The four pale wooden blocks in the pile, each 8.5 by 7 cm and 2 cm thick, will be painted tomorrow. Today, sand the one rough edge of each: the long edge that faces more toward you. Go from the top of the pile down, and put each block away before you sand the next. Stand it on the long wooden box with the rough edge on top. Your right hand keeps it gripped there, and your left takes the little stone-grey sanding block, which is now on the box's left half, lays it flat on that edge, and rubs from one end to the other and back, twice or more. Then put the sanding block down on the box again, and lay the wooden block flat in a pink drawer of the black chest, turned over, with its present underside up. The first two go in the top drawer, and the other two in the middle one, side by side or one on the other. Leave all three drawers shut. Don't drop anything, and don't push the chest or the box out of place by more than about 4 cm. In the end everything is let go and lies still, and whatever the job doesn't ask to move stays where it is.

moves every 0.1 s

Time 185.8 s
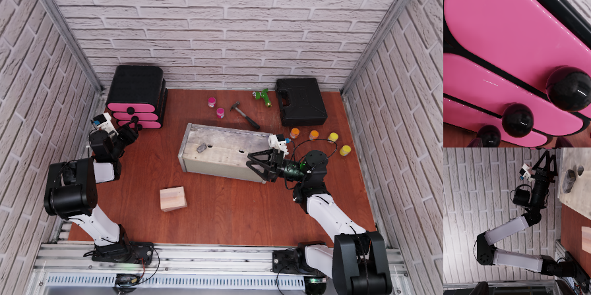C562 R524685340404502526501600498047 L414718397518524595579438501053

L502504513508499489500
L504504516504500495500
L504499518503501498500
L505497516
L504500509
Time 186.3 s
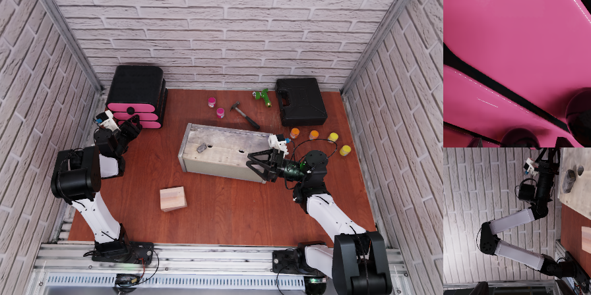C562 R524685340404502526501600498047 L415720403519518596574433498053

L502503505
L501504502
L500504500
L500504498
L500503498
L500503498
L500503498
L500503498
L500503498
L500503498
L500503498
L500503498
L500503498
L500503498
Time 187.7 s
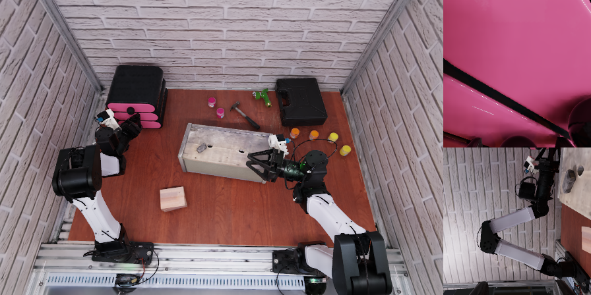C562 R524685340404502526501600498047 L416720405519518596574432498053

L500502498
hold
hold
hold
hold
L500499500500500500465
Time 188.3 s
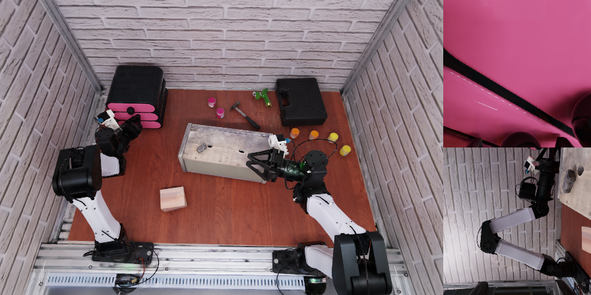C562 R524685340404502526501600498047 L416721404519519596574433499045

L500499500500500500465
L500499500500500500481
L499500500500500500490
L499501500500500500489
L500501500500500500489
L501500499
L500499497
L500499492
L500499488
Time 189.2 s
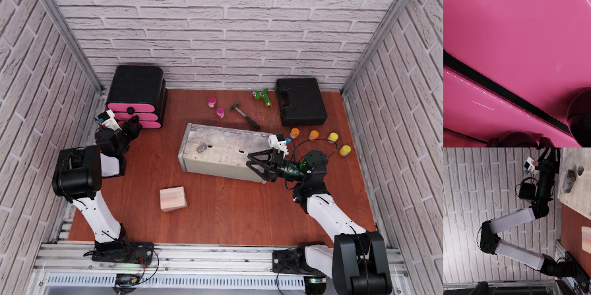C562 R524685340404502526501600498047 L416720403519518596574433498029

L501500484
L500500484
L500500487
L500501490
L500501494
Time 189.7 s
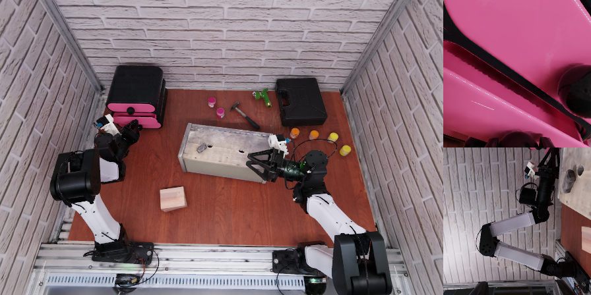C562 R524685340404502526501600498047 L416720399519518596574433498029

L500501496
L499501497
L499501497
L500501497
L500501498
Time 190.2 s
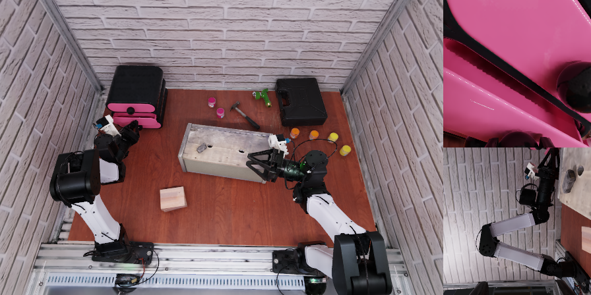C562 R524685340404502526501600498047 L416720398519518597574433498029

hold
hold
hold
hold
hold
L502506497496503501490
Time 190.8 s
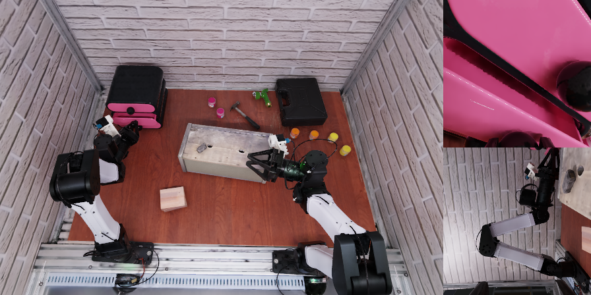C562 R524685340404502526501600498047 L416720398519518596574433498029

L505511493493506500490
L506514484489509500490
L509517475486512500490
L510518463484513500490
L510518456484513500490
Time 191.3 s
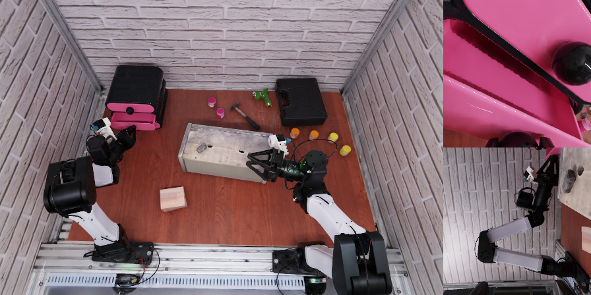C562 R524685340404502526501600498047 L415720391527526593574433497029

L511519451484513500490
L511519449484513499490
L512518449484513499490
L512517450485512499490
L511514456487510499490
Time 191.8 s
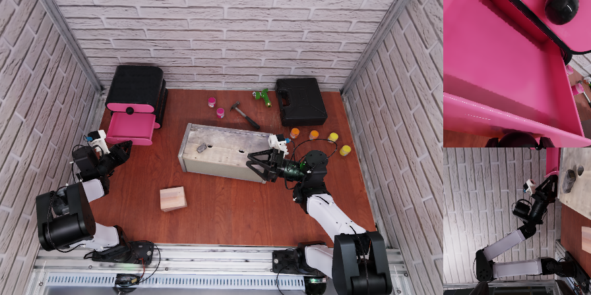C562 R524685340404502526501600498047 L414721373535536586574433498029

L509510462489509499490
L507506475492506499490
L506502484495504500490
L506502492497503500490
L505502496498503499490
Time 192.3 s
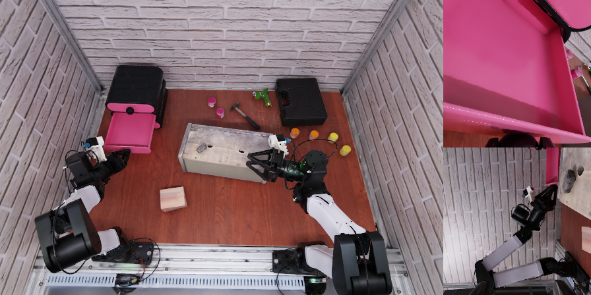C562 R524685340404502526501600498047 L414721366538541583574433499029

L505502498
L505502498
L505502499
L505502499
L505502499
L504502499
L504502499
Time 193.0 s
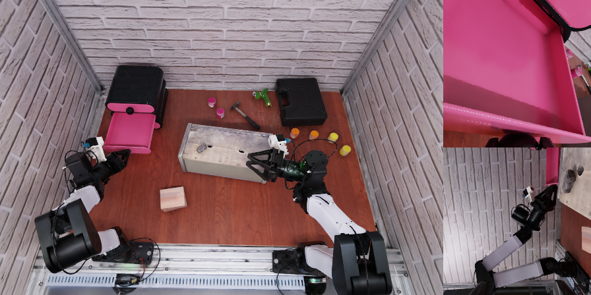C562 R524685340404502526501600498047 L414721366538541583574433499029

L503502499
L503502499
L503502499
L503501499
L503501499
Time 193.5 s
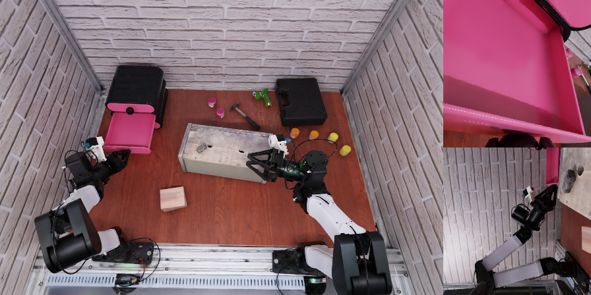C562 R524685340404502526501600498047 L414721366539541582574433499029

L503501499
L503501499
L503501499
L502501499
L502501499
L503501499
L502501499
L502501499
L502501499
L502501499
L502500499
L502500499500500500529
L502500499500500500529
L497499502501498501520
L485490509504494504500
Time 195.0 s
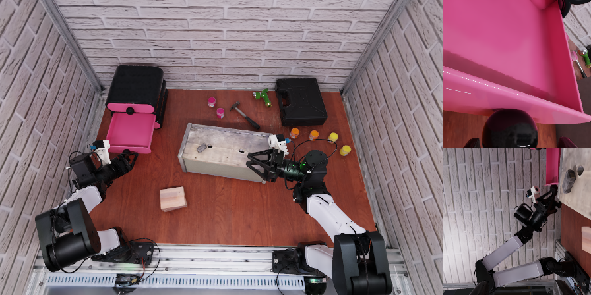C562 R524685340404502526501600498047 L419724363546544577571430497057

L484488511505493504500
L485489510505494504500
R500501500509500498500 L487489505503495503500
R500501500517501495500 L491491498500497502500
R500501499532501492500 L494489488499500501500
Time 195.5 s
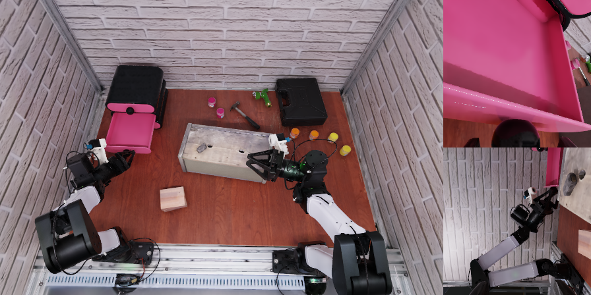C562 R524685340404502526504600507047 L416722364542543580573432498057

R500501499542500489500 L497488480498503501500
R500501498550501488505 L505489472500511504500
R500502498553501487505 L514490468501518508500
R500502497555501486505 L527496464503527512500
R499500497557500486500 L536499461504534516500
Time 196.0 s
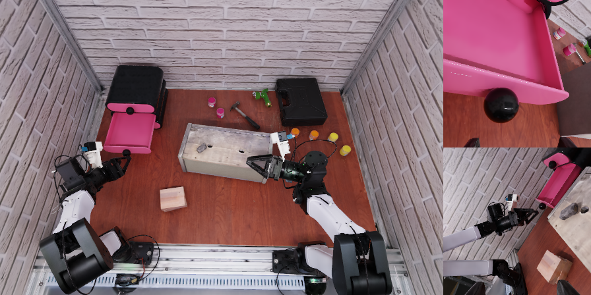C562 R524685339404502527518579559053 L416717355547545576580441486057

R499500497557501486500 L540502459504538518500
R499501496557501486500 L541501458504540519500
R499501496557501486500 L541501458504540519509
R498500496557500486500 L542501457504540518509
R498499496557500486505 L541502457504540518513
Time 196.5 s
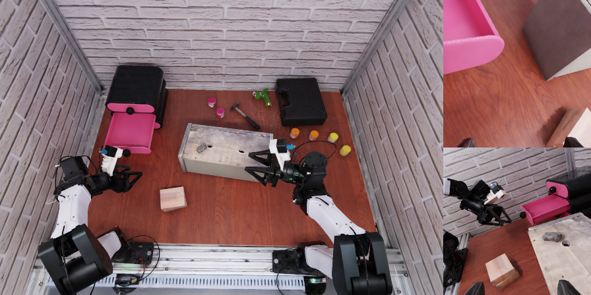C562 R524685338404502527527521594055 L428717343563555554577465446067

R498499496557500486505 L537503458503538520508
R498500496556501486500 L533505461503538521512
R498501495556501486500 L529507463503537522509
R498502495555501486500 L525512465502536522511
R498502496555501486500 L523515467502535522507
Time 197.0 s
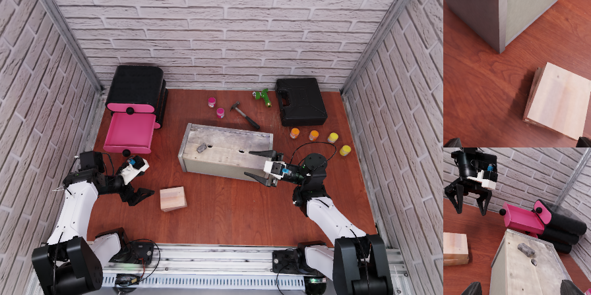C562 R523686336404501527524452585058 L441719332566569528548490413085

R498502497555500486500 L521515469502533521500
R498503497555500486500 L519513472502531519500
R498503496554500487500 L515508477501523514500
R498503495553500487500 L511504481499516509500
R498503496549501488500 L505502486498509505500
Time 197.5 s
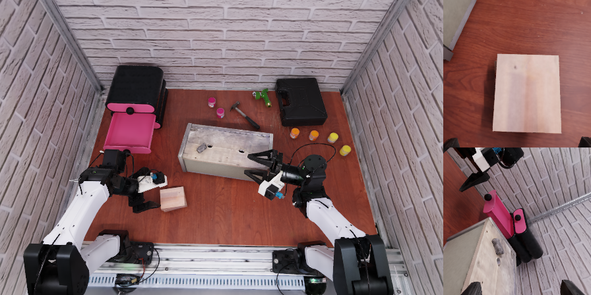C562 R523687335404500527510408537058 L449723325559580511517501401087

R498503496546501489500 L502500489497504503500
R498502497534501492500 L500500491497502502500
R498501497522501494500 L500499491497502501500
R499500498512501497500 L501499491497501500500
R499501498505501498500 L501498491496501500500
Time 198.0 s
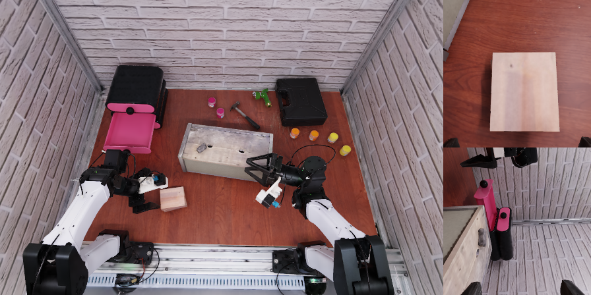C562 R522688334404500526501400502058 L449723324557581510515502401087

R499502498 L501499492497501500500
R499502499 L501499494
R499502499 L501500496
R499502499 L500500498
R500502499
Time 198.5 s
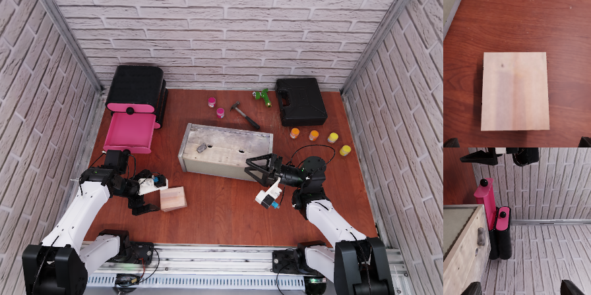C562 R522688334404500527500400500058 L449723322557582507514499401087

R500502499
hold
hold
hold
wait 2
L504502506501499500500
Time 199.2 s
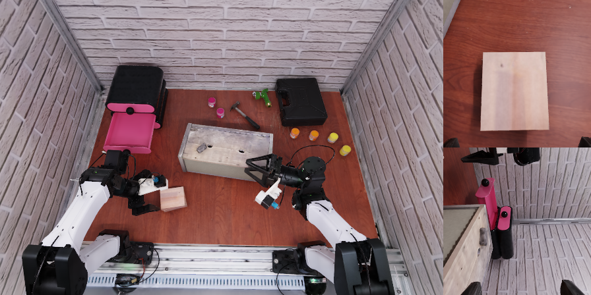C562 R522688334404500527500400502058 L449723322557582507513499401087

L507505511503497500500
L514512514503497499500
L519520515501496499500
L519526510499497500500
L517526508499497500500
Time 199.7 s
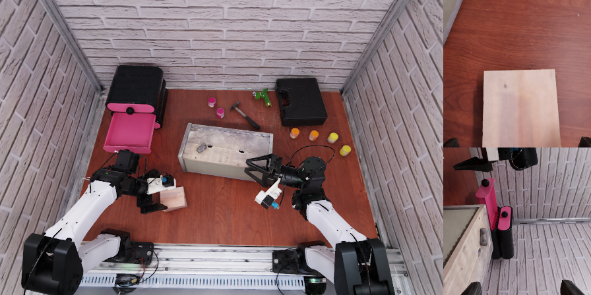C562 R522688334404500527500400502058 L455728324558581507512500401087

L512522507500497500500
L510520505500497500500
L508518504499497501500
L507517502
L505515500
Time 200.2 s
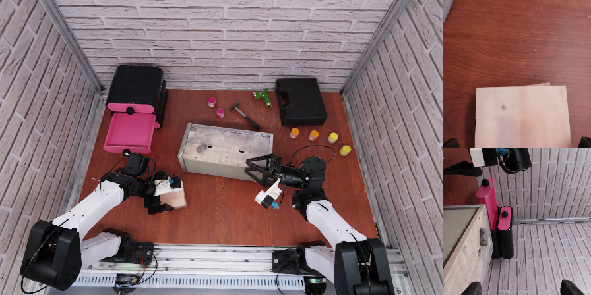C562 R522688334404500527500400502058 L459733325558581507512500401087

L502513498498498501500
L500510498
L499508499
L499507499
L499507498
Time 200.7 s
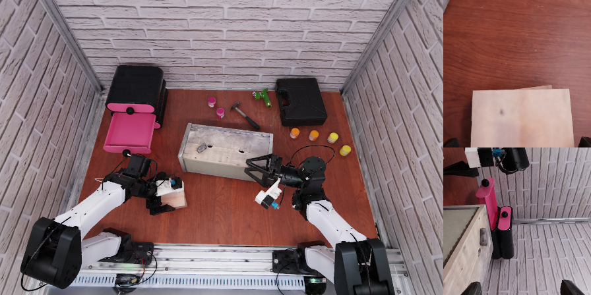C562 R522688334404500527500400502058 L460735325558581507513500401087

L499506498
L500504498
hold
hold
hold
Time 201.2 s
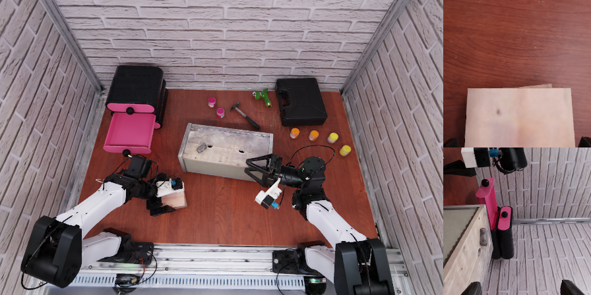C562 R522688334404500527500400502058 L460736325557582507514499401087

hold
L500500500500500500467
L500500500500500500467
L500500499500500500482
L500500500500500500483
L500500500500500500483
hold
L499498497499501501490
L498495494497501501490
L497485491496501501490
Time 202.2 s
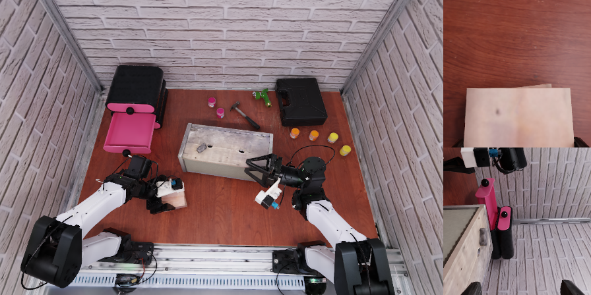C562 R522688334404500527500400502058 L460736324557582506514498401072

L497475490495502502490
L500457490495504501490
L504443494497507500490
L508429499500510498490
L509423498500511498490
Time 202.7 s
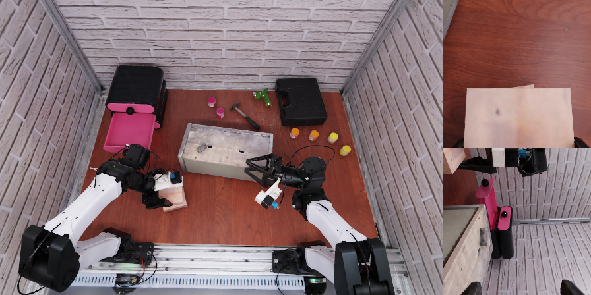C562 R522688334404500527500400502058 L460722324554584501510494401072

L514424500499511498490
L520428502498511498490
L531438506497511498490
L540444511499511498490
L548457515499511497490
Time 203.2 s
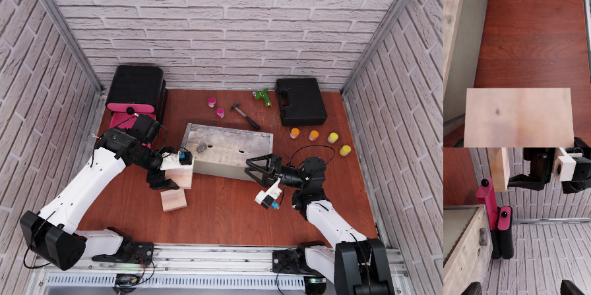C562 R522688334404500527500400502058 L472694330555583495494498400072

L552467518500510497490
L553480520499510498490
L555487520500510498490
L554490520500509498490
L551491519500509498490
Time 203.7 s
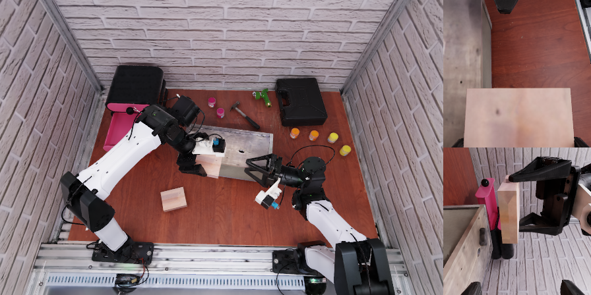C562 R522688334404500527500400502058 L495691338553583485478497402072

L540489516501507497490
L529488513501505496490
R495500504501501500500 L514488505501503497490
R491499508501503501500 L506487501501501497490
R481499511501503501500 L503488498501501497490
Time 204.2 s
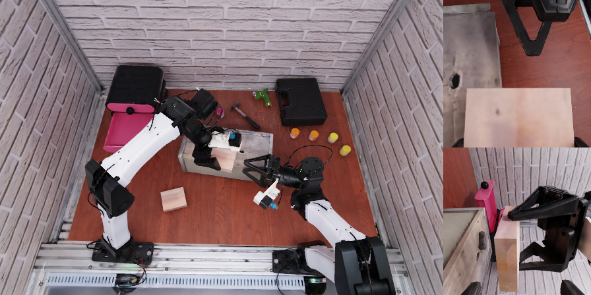C562 R521688333403500526500400501058 L504691342553583483474497403072

R475499516501504501500 L502489498501501497490
R472497516501504500500 L503489499501501497490
R473493517502504501500 L503489499501501497490
R481490515503503501500 L503489499501501497490
R487493512502503501500 L502492499501501497490
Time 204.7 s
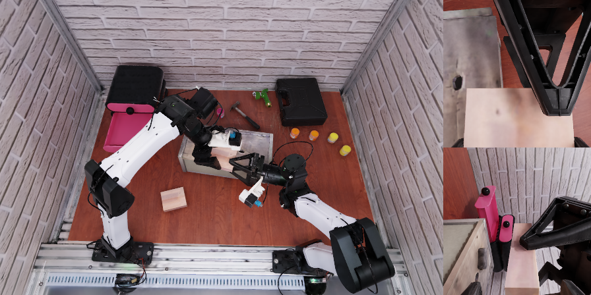C562 R509690335403501524500400503058 L504689342553583484474498403072

R494493510502503501500 L501496499
R497493508502502501500 L501497498
R499493509 L501497499
R499493509 L501497499
R499493508 L501498499
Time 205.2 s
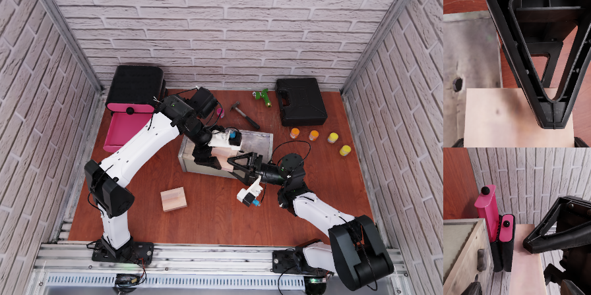C562 R508690336403501525500400503058 L505688342554582483474498404072

R499492507 L500498500
R500494506
R500496504
R500499503
R501500502
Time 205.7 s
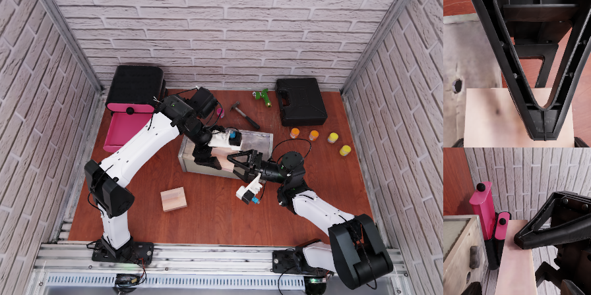C562 R508688337403500526500400501058 L505688342554582483473498404072

hold
hold
hold
R500500500500500500460
R500500499500500500460
R500500499500500500467
